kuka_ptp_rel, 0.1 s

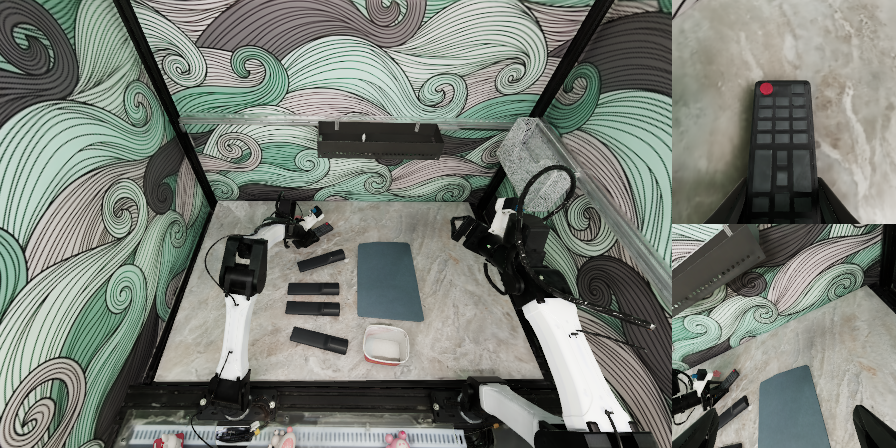R joints 0 62 67 -32 -5 27, 347 -285 335, 89 10 -44, -12 -89 -44, 96. L joints -8 140 105 -21 26 35, 562 142 17, 42 -52 -74, -79 -62 -1, 44. Camera -119 64 901, 64 -1 -77, 1 -100 2

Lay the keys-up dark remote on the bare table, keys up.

L: PTP_REL {A1 0.03, A2 0.14, A3 0.26, A4 -0.34, A5 0.10, A6 0.11}
L: GRIP(0.0)
